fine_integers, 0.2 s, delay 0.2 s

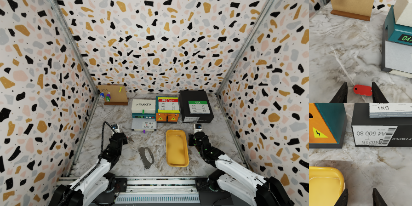R 278 -216 97, 80 5 -60, 1 -100 -6, 37. L 286 274 98, 85 11 -51, 19 -98 10, 36. Camera -100 59 905, 63 -2 -78, -1 -100 2
27806,-21593,9738,-27559,225,-13829,3675,28635,27406,9801,-27052,-3317,-15423,3614

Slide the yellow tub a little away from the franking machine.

24394,-18852,9107,-28391,1167,-10618,3617,26207,23337,9213,-29668,-3838,-12669,3640
